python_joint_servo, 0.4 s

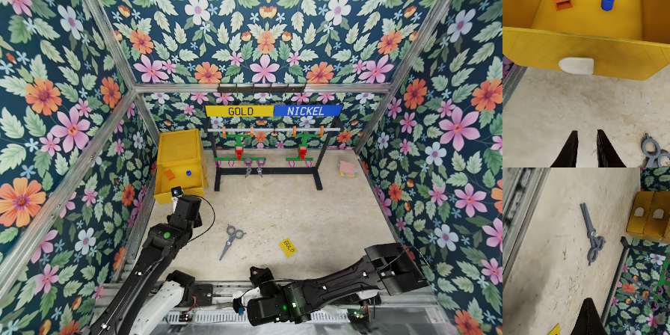R joints 102 92 49 -18 51 -37, 61 55 102, 69 46 -56, 46 33 83, 0. L joints -20 46 46 -52 -26 -29, 233 300 194, 67 23 -70, 31 -95 -1, 16. Camera -117 68 886, 63 -1 -77, -1 -100 0
right.servo_j([1.777, 1.610, 0.864, -0.318, 0.883, -0.644])
right.gripper.move(0.000)
left.servo_j([-0.357, 0.795, 0.805, -0.903, -0.459, -0.504])
left.gripper.move(0.016)

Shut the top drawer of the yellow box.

left.servo_j([-0.189, 0.757, 0.778, -0.779, -0.292, -0.281])
